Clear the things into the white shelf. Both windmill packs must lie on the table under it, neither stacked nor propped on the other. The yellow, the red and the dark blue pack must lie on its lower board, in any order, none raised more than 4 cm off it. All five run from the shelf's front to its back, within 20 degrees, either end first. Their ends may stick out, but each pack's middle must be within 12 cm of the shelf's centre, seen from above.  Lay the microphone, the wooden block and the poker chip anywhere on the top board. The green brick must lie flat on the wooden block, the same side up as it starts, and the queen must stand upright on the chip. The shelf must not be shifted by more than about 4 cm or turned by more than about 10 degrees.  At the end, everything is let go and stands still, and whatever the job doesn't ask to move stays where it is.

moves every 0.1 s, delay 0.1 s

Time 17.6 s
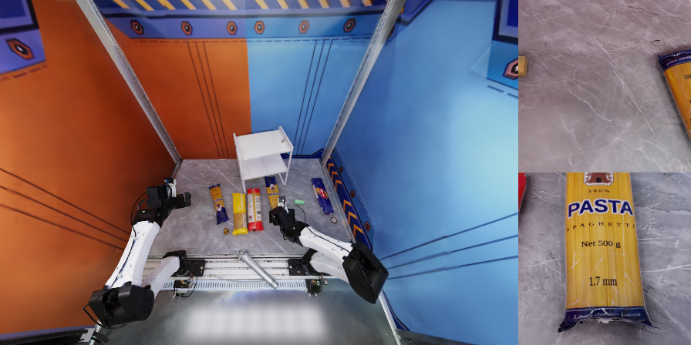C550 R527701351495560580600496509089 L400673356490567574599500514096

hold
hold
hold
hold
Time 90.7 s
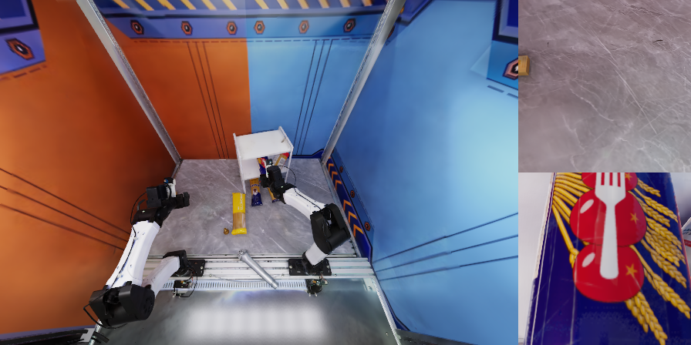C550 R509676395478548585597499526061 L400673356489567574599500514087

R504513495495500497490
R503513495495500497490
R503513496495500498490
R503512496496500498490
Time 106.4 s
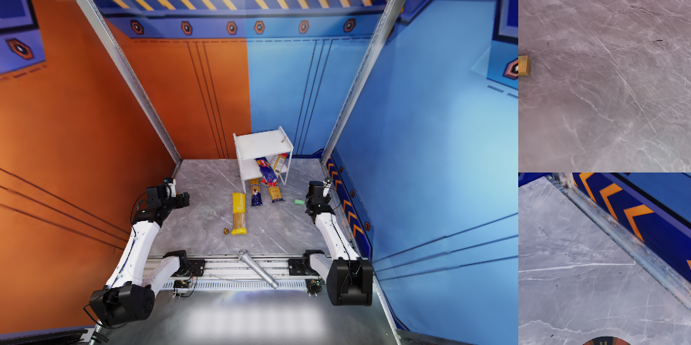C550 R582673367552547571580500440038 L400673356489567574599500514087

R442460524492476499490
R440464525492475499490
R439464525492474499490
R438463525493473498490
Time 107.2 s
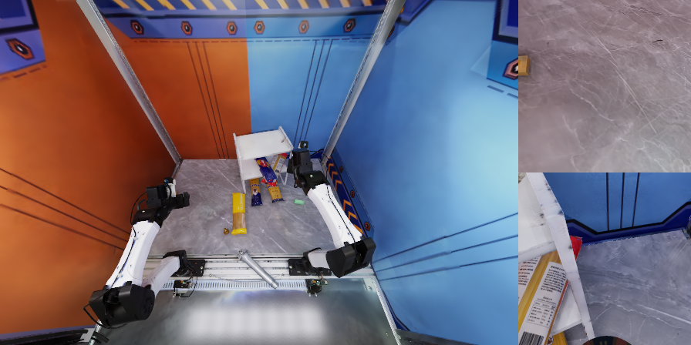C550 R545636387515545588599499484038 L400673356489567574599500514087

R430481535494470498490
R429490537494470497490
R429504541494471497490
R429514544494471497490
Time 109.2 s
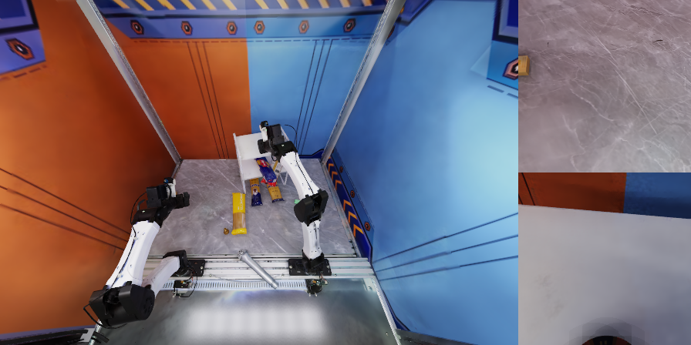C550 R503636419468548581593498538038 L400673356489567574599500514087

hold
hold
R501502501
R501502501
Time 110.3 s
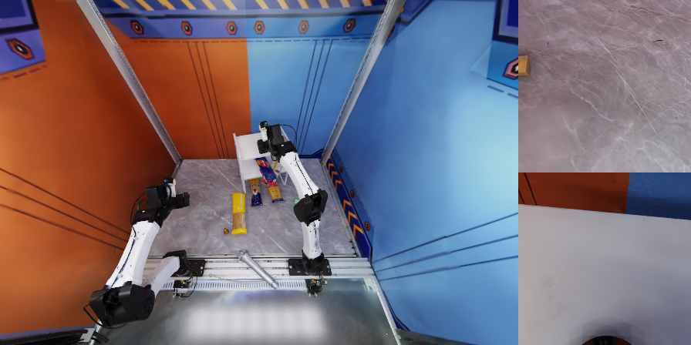C550 R502637419467548581592498538038 L400673356489567574599500514087

R501499500500500500513
hold
hold
hold
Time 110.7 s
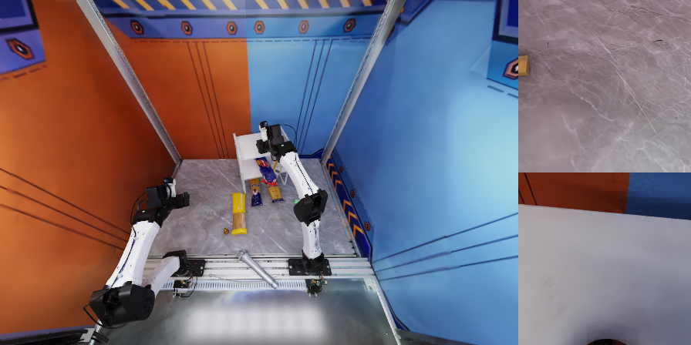C550 R502637419467548581592498538050 L400673356489567574599500514087

R503491494
R505484488
R510474477
R513468467
R516471459500501500500
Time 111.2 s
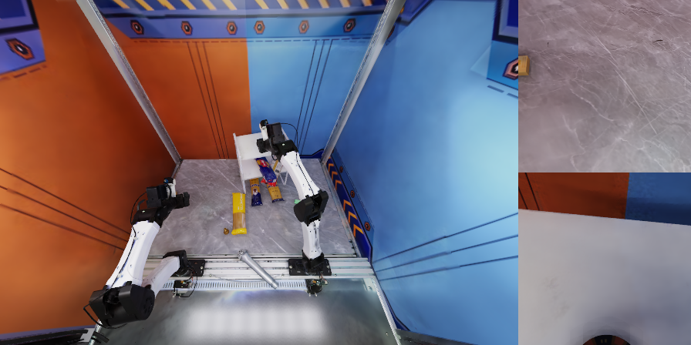C550 R503635417468549581592498538050 L400673356489567574599500514087

R518469452
R521478445502502501500
R520488443502503502500
R518504447501503501500
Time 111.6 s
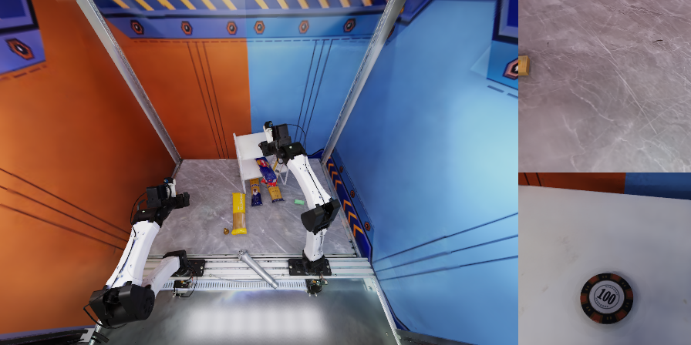C550 R508630404468551580592498539050 L400673356489567574599500514087

R516513454502504501500
R517523458502505502500
R518530459502505502500
R519533458503505502500
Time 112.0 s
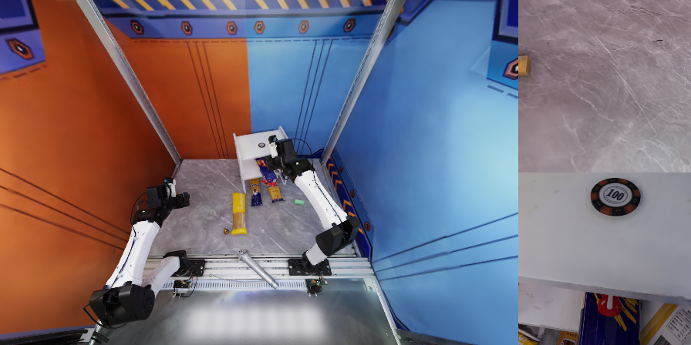C550 R513640387470555578593497538050 L400673356489567574599500514087

R519532457504505503500
R517527462505505503500
R514521468505505504500
R511513479505505503500
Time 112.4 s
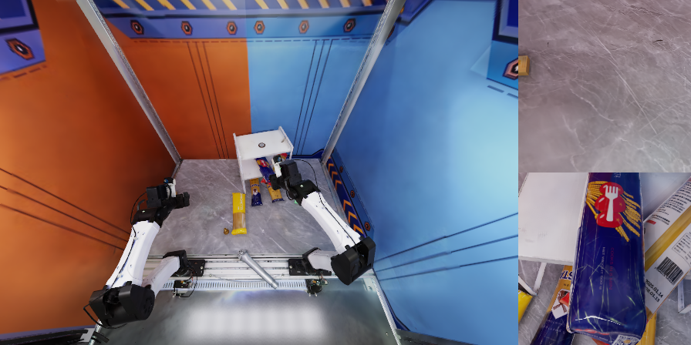C550 R519654373472557577593497536050 L400673356489567574599500514087

R509510485504505503500
R507503492504504503500
R505499495504504503500
R503495497503503503500
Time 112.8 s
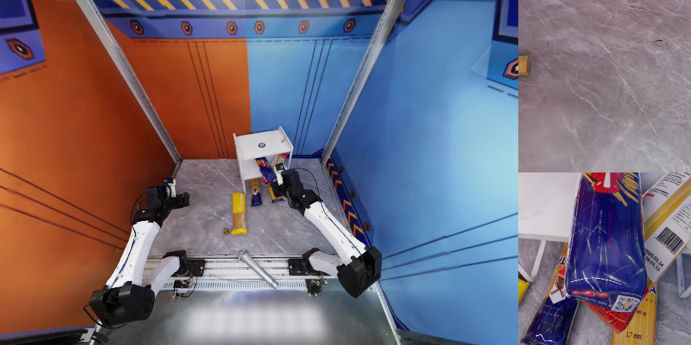C550 R521659368473555579594497535050 L400673356489567574599500514087

R503495498503503502500
R504497497502503502500
R504497497502502502500
R503497497502502501500
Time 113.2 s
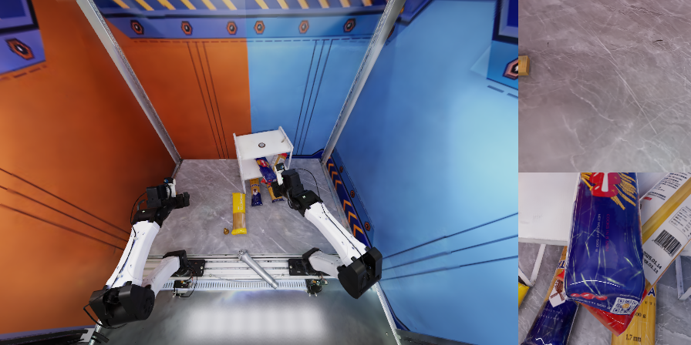C550 R521658368473554580594497533050 L400673356489567574599500514087

R502498498
hold
R500502500
R500502500
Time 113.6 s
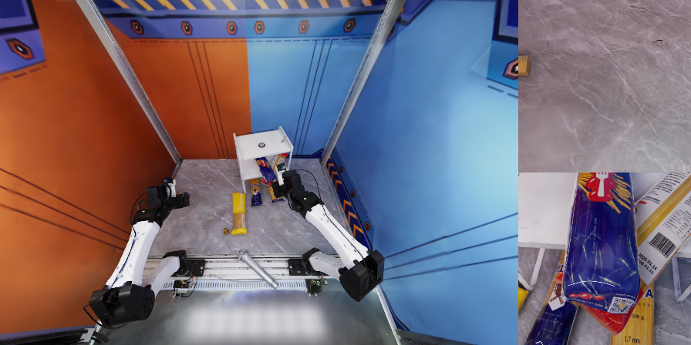C550 R521657368474552581595498532050 L400673356489567574599500514087

hold
hold
R496505508499500500536
R493508517499500500536
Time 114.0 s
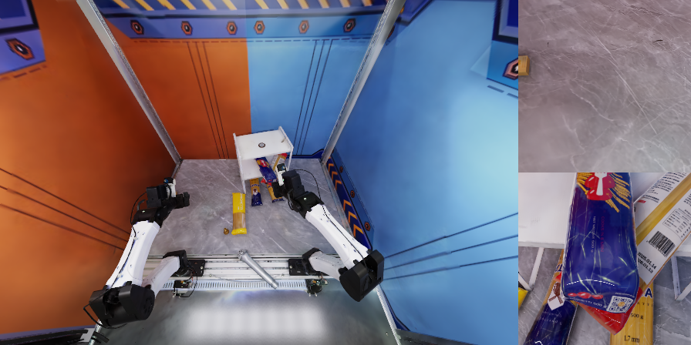C550 R521657368474552581595498532059 L400673356489567574599500514087

R489513526499501500518
R487515533
R487510536
R487505538502501501500
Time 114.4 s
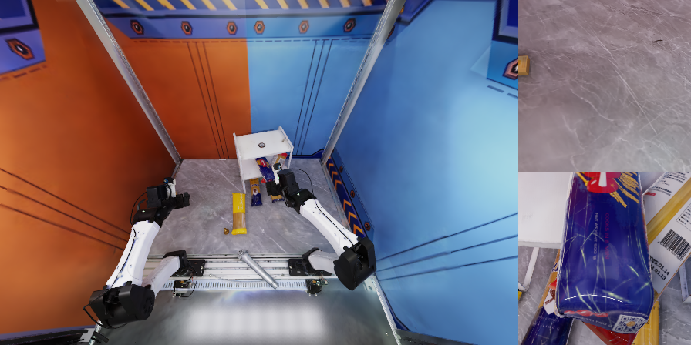C550 R518665374475556579595497532086 L400673356489567574599500514087

R487500538503501502500
R488499538504501502500
R491500534504501502500
R493502530503500502500
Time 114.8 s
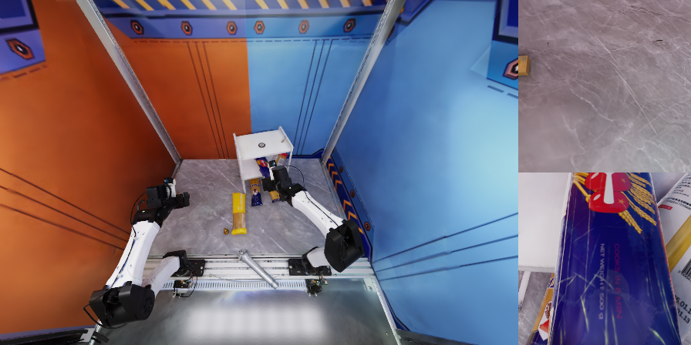C550 R514670383476557579595497531086 L400673356489567574599500514087

R494500526503500502500
R495498523503500502500
R494497519503499502500
R495497517502499502500
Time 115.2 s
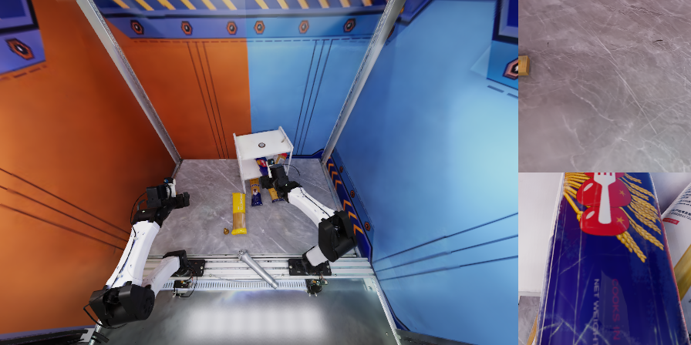C550 R512673389477556580595497530086 L400673356489567574599500514087

R497496513
R498495511
R498494508
R498494508
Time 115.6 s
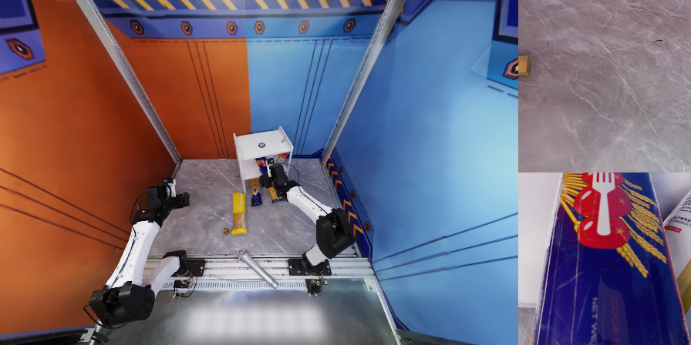C550 R512673391477555580595497530086 L400673356489567574599500514087

R498494508
R498494508
R499496506
R500500503
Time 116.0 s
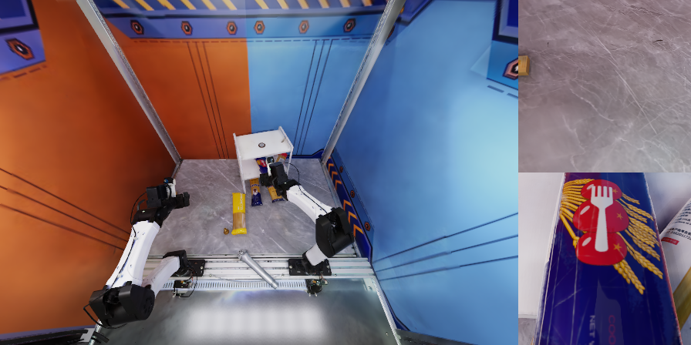C550 R512672392476554581595498530086 L400673356489567574599500514087

hold
hold
hold
hold
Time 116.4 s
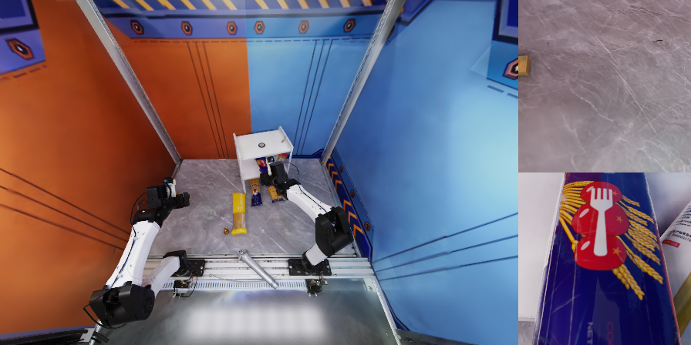C550 R512672393475554580595498530086 L400673356489567574599500514087

hold
R500499500501500499460
R500499500501500499460
R500499500500500500460
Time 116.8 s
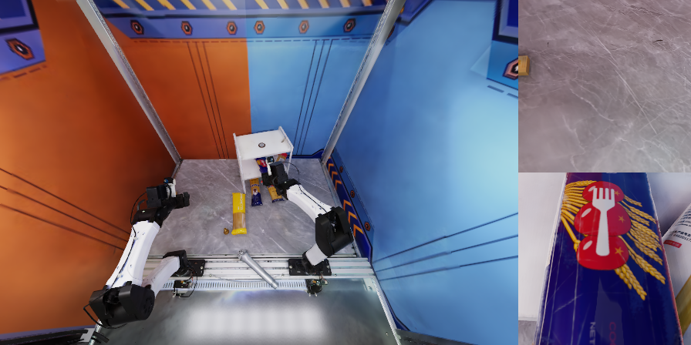C550 R512672393475554580595498531064 L400673356489567574599500514087

R500499500500500500460
R500499500500500500460
R500499500500500500460
hold
